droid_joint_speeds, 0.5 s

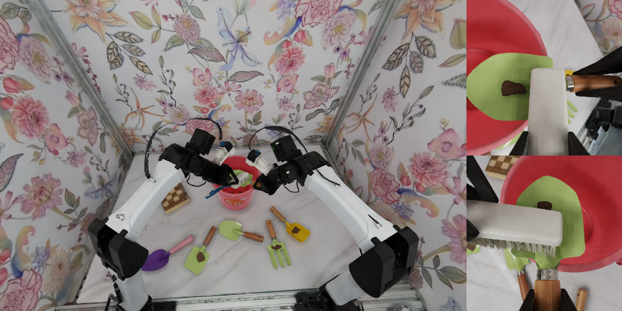R joints 22 92 90 -59 -22 -19, 335 -102 233, 29 53 -80, 75 -64 -15, 21. L joints -32 110 116 -65 31 -8, 343 -10 259, 11 -67 -74, -57 -65 50, 33. Camera -58 -13 822, 68 -1 -73, -5 -100 -3

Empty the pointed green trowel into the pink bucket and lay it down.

[0.00, 0.00, -0.01, 0.01, 0.00, 0.00, 1.00, 0.04, -0.01, -0.03, 0.02, 0.00, 0.00, 1.00]
